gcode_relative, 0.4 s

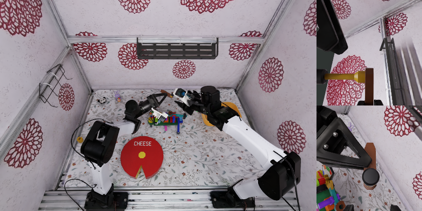R 388 -50 312, 68 63 -38, 72 -49 49, 36. L 430 21 292, 44 -85 27, 55 2 -84, 8. Camera -129 61 885, 64 -1 -77, -1 -100 0

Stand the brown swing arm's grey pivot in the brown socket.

T1 G91 G1 X0.0 Y0.0 Z0.0 A0.0 B0.0 C0.0 S36.9
T2 G91 G1 X0.6 Y-0.1 Z0.3 A-0.2 B0.2 C0.2 S0.0
